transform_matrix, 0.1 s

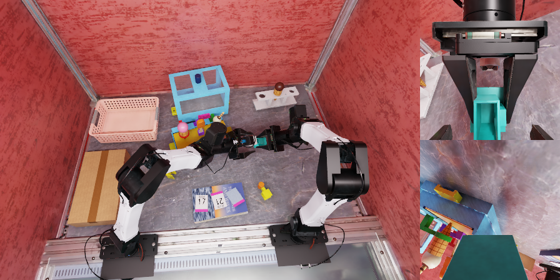R 344 -209 96, 24 72 -65, -90 -9 -43, 30. L 327 -169 124, 23 -92 -33, -90 -7 -43, 62. Camera -119 4 887, 53 -1 -85, -6 -100 -2
right matrix: 0.365 -0.899 0.243 0.344 -0.689 -0.085 0.720 -0.209 -0.626 -0.430 -0.650 0.096; gripper: 0.030
left matrix: -0.370 -0.901 0.227 0.327 -0.390 -0.071 -0.918 -0.169 0.843 -0.428 -0.325 0.124; gripper: 0.062

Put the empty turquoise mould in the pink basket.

right matrix: 0.368 -0.898 0.243 0.343 -0.689 -0.087 0.720 -0.210 -0.625 -0.432 -0.650 0.094; gripper: 0.019
left matrix: -0.362 -0.897 0.253 0.334 -0.402 -0.095 -0.911 -0.176 0.841 -0.431 -0.326 0.121; gripper: 0.063
